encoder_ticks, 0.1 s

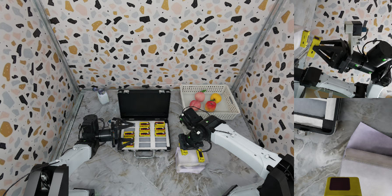R joints 34 82 66 -61 -6 25, 229 -128 139, 13 20 -97, 18 -97 -17, 24. L joints -4 76 31 23 76 -87, 262 123 204, 16 -98 -8, 32 -3 95, 94. Camera -126 47 873, 67 0 -74, 1 -100 0
2437,2982,2802,1348,1982,2335,24,2004,2908,2397,2304,2916,1059,94

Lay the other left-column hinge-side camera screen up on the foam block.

2442,3049,2835,1251,2033,2411,18,2015,2929,2404,2269,2961,1090,94
